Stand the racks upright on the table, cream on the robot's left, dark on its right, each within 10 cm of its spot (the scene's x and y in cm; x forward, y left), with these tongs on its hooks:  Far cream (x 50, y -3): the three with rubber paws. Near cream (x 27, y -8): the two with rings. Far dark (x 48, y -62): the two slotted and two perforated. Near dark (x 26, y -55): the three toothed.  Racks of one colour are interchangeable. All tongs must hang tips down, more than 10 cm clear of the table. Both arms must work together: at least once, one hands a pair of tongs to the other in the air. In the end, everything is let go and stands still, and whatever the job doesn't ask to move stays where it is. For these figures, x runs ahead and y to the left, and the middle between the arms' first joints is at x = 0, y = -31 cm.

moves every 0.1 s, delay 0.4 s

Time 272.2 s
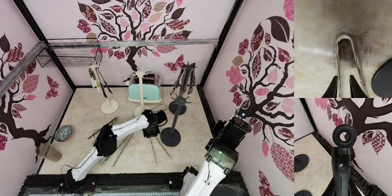C551 R595638325559549565575499433018 L505715344504600502597496524021

L497523497497501503500
L497523498497501503500
L497523498497501503500
L497523497497501503500
L497506497497501504500
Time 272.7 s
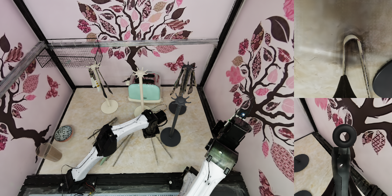C551 R595638325559549565575499433018 L505715344503600502597497524000

L497489497497501503500
L498473498500503503500
L497458497502505503500
L496453495507511503500
L495459494511515504500
L492469491514518506500
L496461494517520504500
L503451499521520500500
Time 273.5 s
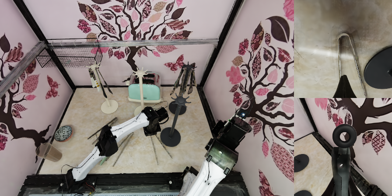C551 R595638325559549565575499433018 L508706346506600504597493522000

L510446503523520497500
L510451502524520498500
L510456500524520499500
L511457500524519499500
L514454500525519498500
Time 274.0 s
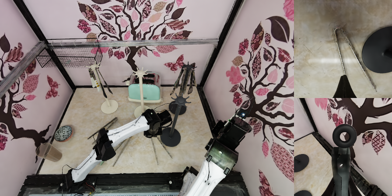C551 R595638325559549565575499433018 L508697341503598517600497500000

L515451501526518497500
L515449500527517497500
L516448499527516496500
L517448499528515496500
L517448499528514495500
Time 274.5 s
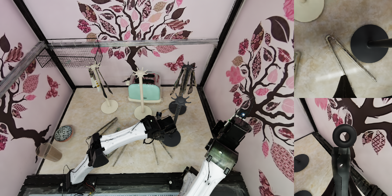C551 R595638325559549565575499433018 L513686336510592538597501474000

L518446499529514495500
L519443499529512494500
L521440500530510492500
L520436500531508490500
L518433500531506489500
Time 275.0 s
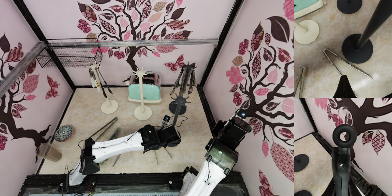C551 R595638325559549565575499433018 L519676331521579558588510454000

L516426500531503486500
L514420500531501484500
L508416501530497482500
L503413501528494480500
L495412504526490478500
